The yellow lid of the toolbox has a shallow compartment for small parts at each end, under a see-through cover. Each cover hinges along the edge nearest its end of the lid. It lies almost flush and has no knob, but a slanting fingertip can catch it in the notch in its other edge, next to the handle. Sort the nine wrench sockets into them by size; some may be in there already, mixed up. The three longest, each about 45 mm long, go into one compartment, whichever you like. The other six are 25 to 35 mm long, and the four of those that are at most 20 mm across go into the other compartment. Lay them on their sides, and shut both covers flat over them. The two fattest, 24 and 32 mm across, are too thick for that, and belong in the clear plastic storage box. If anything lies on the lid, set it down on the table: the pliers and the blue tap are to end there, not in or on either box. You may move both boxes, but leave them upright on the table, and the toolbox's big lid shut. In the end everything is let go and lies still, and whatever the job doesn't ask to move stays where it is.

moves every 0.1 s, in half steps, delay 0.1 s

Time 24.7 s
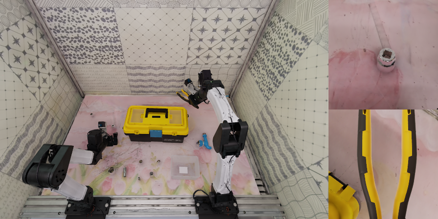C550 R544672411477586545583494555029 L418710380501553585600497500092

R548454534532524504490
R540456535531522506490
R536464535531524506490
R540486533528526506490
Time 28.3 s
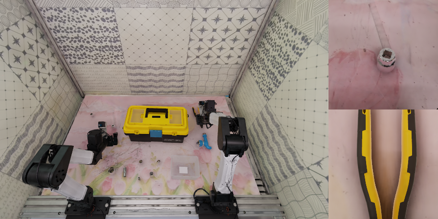C550 R564717411492584554599501513029 L418710380501553585600497500092

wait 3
R502500498498502500526
R502500498498502500526
R502500498498502500523
R496498498
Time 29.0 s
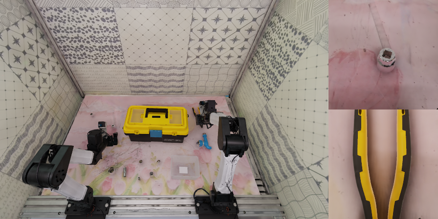C550 R565717411493584555599500512053 L418710380501553585600497500092

R490498499
R490498499
R493468491
R498440484
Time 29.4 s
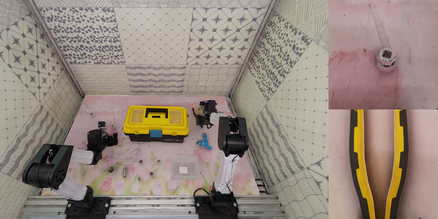C550 R565718410494584553599500512054 L418710380501553585600497500092

R494396471
R486350466510500501500
R473326462516502504539
R459326457516504504539
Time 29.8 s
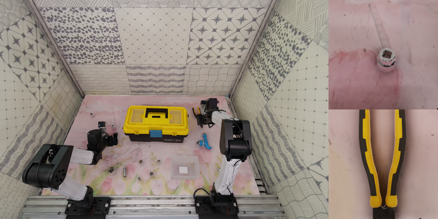C550 R565707405494585552599501511063 L418710380501553585600497500092

R448344447511506505520
R445358439509508507500
R442364434503510508500
R436366433501512510500
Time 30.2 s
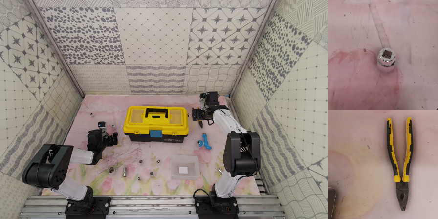C550 R557686397492582556599502511092 L418710380501553585600497500092

R425392454491512507500
R419426468481514504500
R420456478473514503500
R428488477468516498500
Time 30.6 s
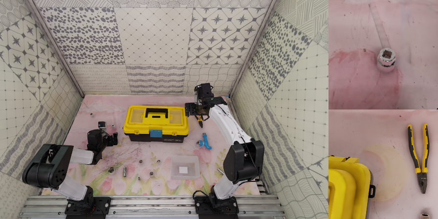C550 R543669392490583554599506508092 L418710380501553585600497500092

R441504470469516494500
R452500468475516493500
R463492471483514494500
R480486479490512497500
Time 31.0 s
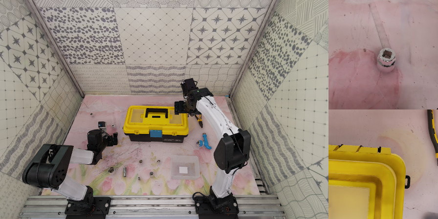C550 R531670390494591541600505504092 L418710380501553585600497500092

R486486482492510497500
R486488486495510495500
R481486490497506496500
R479488489499506496500
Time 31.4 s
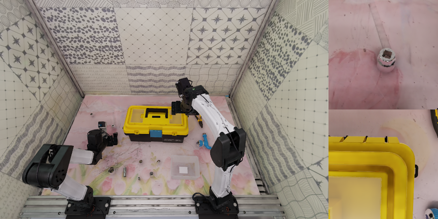C550 R528670388497593537600503499092 L418710380501553585600497500092

R485488490498506498500
R487486492500506498500
R487484494
R487486494500504498500
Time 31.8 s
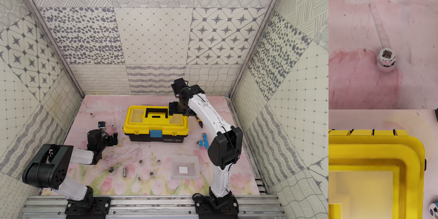C550 R525670386499594534600502498092 L418710380501553585600497500092

R490486497
R496486499
R498486500
R498486500
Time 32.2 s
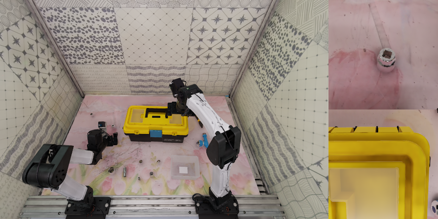C550 R524670386500594533600501497092 L418710380501553585600497500092

R498486502
R498494500
R500496500
hold
